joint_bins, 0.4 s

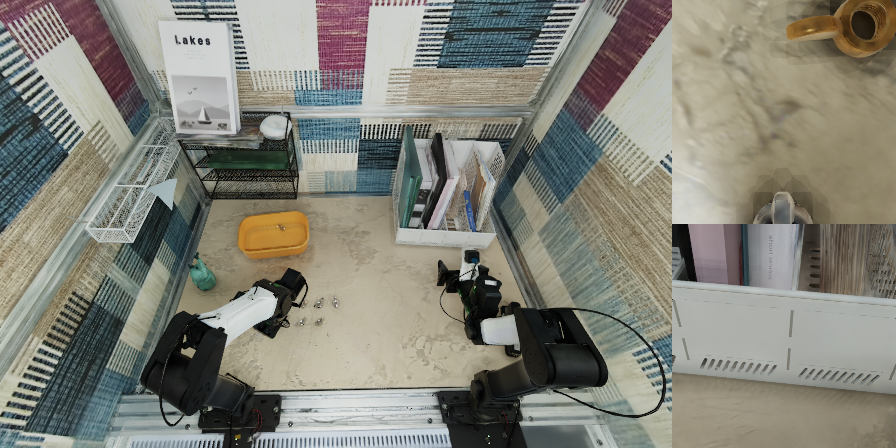R joints -2 86 13 60 -1 -3, 368 -316 98, 97 -2 -26, -1 -100 4, 89. L joints -27 84 43 -48 -20 -91, 221 257 28, 15 30 -94, 90 -43 0, 4. Camera -104 64 904, 62 -1 -79, -2 -100 0

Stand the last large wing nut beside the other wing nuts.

128 128 128 128 128 128 255 128 126 133 121 128 128 62
